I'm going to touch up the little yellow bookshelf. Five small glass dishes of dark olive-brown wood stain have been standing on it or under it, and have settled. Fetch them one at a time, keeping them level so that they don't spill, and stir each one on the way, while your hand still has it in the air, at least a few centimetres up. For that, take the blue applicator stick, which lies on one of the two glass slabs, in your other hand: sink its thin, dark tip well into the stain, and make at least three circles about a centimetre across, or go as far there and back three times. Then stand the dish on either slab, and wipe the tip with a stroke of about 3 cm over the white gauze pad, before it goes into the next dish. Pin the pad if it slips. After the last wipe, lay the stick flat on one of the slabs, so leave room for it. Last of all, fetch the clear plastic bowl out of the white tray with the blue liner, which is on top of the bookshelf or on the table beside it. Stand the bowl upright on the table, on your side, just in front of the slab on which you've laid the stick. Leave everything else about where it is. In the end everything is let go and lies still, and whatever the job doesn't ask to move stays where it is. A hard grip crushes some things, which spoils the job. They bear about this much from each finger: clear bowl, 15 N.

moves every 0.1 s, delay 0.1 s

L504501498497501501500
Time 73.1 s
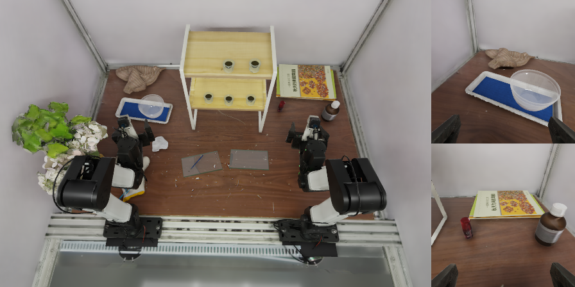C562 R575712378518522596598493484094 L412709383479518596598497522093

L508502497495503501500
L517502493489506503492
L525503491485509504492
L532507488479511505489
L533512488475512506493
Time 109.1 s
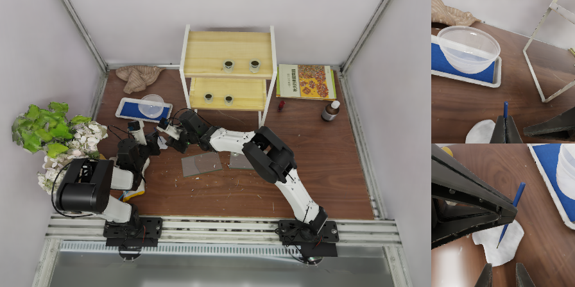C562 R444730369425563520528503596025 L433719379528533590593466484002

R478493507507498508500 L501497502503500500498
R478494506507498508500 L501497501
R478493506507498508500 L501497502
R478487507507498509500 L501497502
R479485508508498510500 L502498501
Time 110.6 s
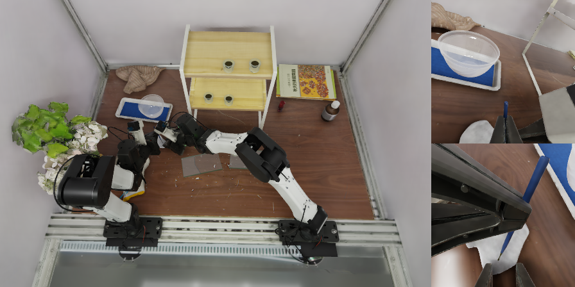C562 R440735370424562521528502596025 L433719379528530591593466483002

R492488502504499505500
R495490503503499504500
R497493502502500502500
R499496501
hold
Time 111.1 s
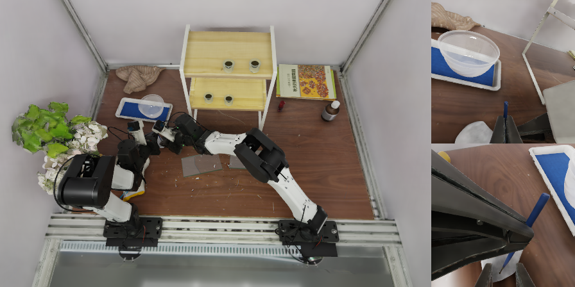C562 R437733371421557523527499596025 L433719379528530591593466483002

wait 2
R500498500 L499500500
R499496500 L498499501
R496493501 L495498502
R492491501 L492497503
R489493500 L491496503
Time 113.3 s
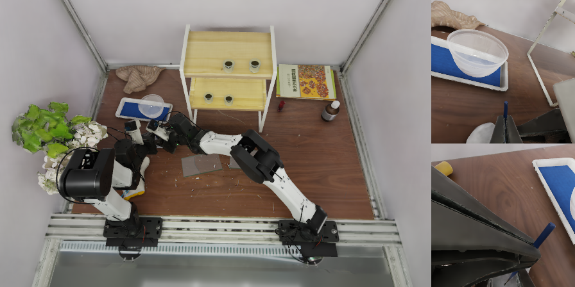C562 R431732372419555523525497597025 L429721381527530591593466484002

R506515498497501497500
R506515498497501497500
R506512499498501498500
R504507500
R503504500
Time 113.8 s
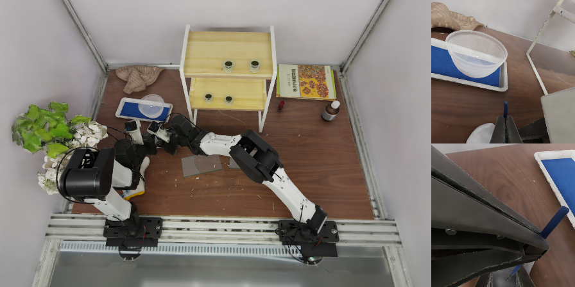C562 R432734371420556522525498597025 L429720381528530591593467482002

R502504499
R502504499
R502504500
R502504500
R502504499
R502504499
R502504499
R502504499
R502504499
R502503499
R502503499
R502503499
R502503499
R502503499
R502503499
R501503499
R501503499
R501503499
R501503499 L500501500
R501503499 L500502500
R501503499 L500503500
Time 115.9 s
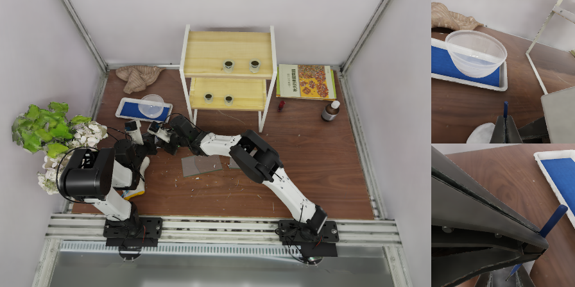C562 R432735371420555522526498597024 L429720381528530591593467482002

R501502499 L500503499
R501502500 L500503499
L500503499
L500503499
L500503499
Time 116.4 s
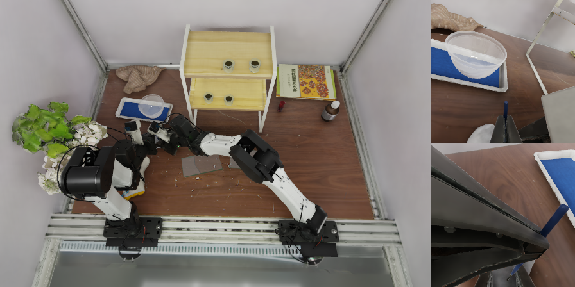C562 R432735371420556522526498597024 L429721381528529591593467482002

L500503499
L500502499
L500502499
L500502499
L500502499
L500502499
L500502499
L500502499
L500502499
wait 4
L498501500
L495501500499498500498
L491501500499497500498
L486501501499495500498
L482500501499494500498
L480501501499494500498
L481501501500494501498
L482500501500494501498
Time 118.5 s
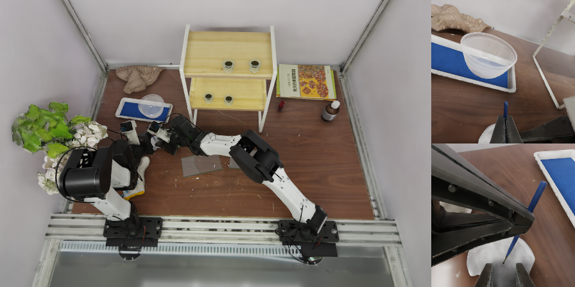C562 R432735371420556522526498597024 L424721381523530593593466488002

L486499501500495501498
L488498501500496501498
L492491501500497501498
R500500500 L495484501
R501494499 L497473502
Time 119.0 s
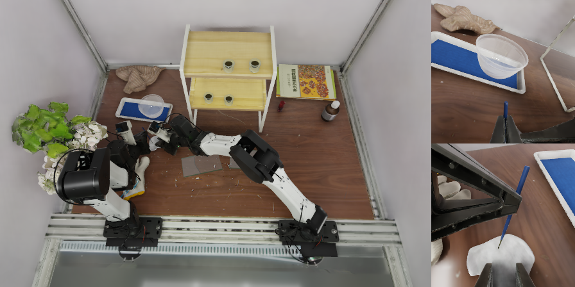C562 R432735371420556522526498597024 L421721380520532593593465492002

R502488499 L497464505503499502498
R508474498 L497467507503499501498
R515462497 L497473508503499501498
R513462498 L497484507
R517453501503502504500 L497488507
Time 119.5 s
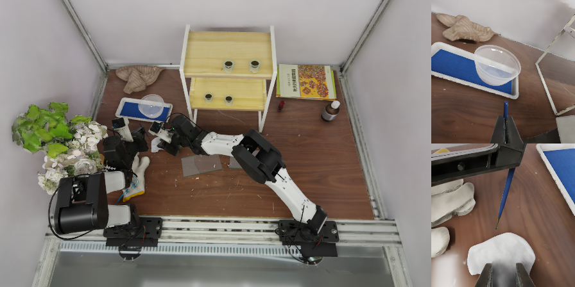C562 R436734368423561520526501597024 L421713379520533592593465492002

R518443505506503508500 L497484509505499501498
R520436506507503509500 L496479511507499502498
R520426510510508514506 L496477511508499502498
R505425514512507517506 L496476512508499502498
R493427515513505518500 L497478510508500502498
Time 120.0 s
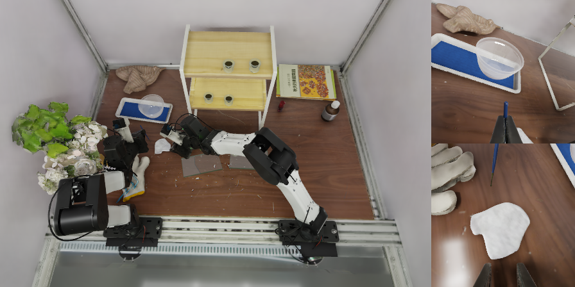C562 R450734364431570519530505595028 L420715379519536591593465494002

R481430519514503519500 L498485507506500501498
R492427517515507520500 L499492503504500501498
R492427516515506520500 L500495501
R490427516515505520500 L500497501
R480425520515503521500
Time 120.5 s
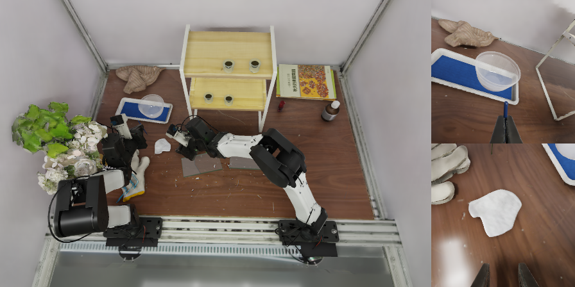C562 R455731363432570524536503593030 L420710381519530593594466492002

R479430519514502520500
R485430517514503520500
R485430516514503520510
R498426514515509521510
R510427513516515521505
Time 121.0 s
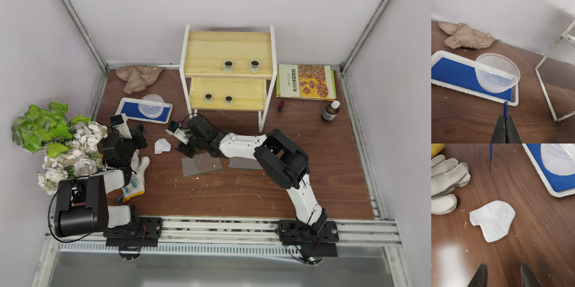C562 R455726364430566528539502592037 L420710381519530594594467492002

R511434512515515519500
R512428514516518521510
R514425515517520522510
R511431512515517521506
R512428512516518521510
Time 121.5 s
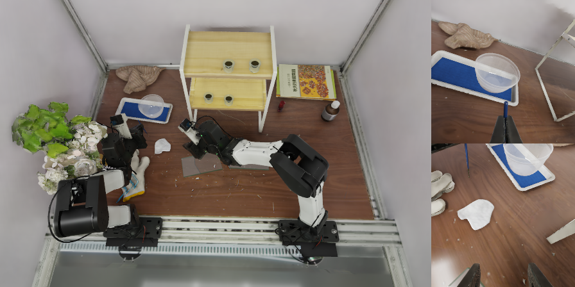C562 R466720364435561546556498583049 L420710381519530594594467492002

R516427513516520521510
R514434510515517519505
R518434512514519518500
R521434515514522518500
R518442513513518516500
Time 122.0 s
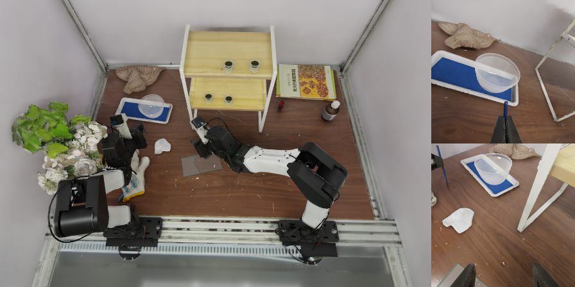C562 R476711365444554563572494569058 L420710381519530594594467492002

R522443513512520515500
R527445513511522513500
R522450511510519512500
R527450511510520512500
R531452511510522511500
